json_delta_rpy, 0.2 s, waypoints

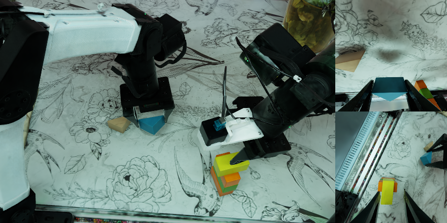R 124 -87 165, -9 45 -89, 91 39 11, 46. L 239 67 62, -16 -12 -98, 22 -97 9, 60. Camera -158 12 701, 55 3 -83, 6 -100 1

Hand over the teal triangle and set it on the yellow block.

{"right": {"position": {"x": 1.5, "y": 0.7, "z": 21.6}, "rotation": {"roll": -7.1, "pitch": -10.4, "yaw": 3.6}}, "left": {"position": {"x": -10.7, "y": -11.0, "z": 47.8}, "rotation": {"roll": -10.5, "pitch": 9.2, "yaw": 3.7}, "grip": 0.21}}
